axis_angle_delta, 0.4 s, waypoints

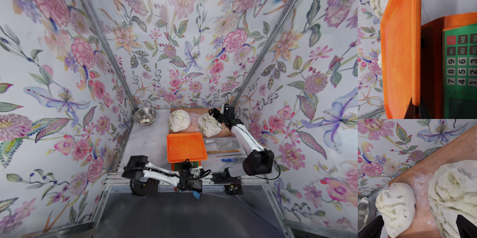R 440 -237 257, 80 23 -55, -18 -78 -60, 92. L 91 -4 144, 84 -21 -51, -51 3 -86, 3. Camera -127 59 893, 63 0 -78, 0 -100 0

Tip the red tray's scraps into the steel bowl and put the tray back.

right position: 0.0 0.0 0.0; rotation: 0.64 -0.60 0.48 0.1; gripper: 9.3
left position: 0.9 1.3 1.7; rotation: 0.55 -0.83 0.08 8.6; gripper: 0.0
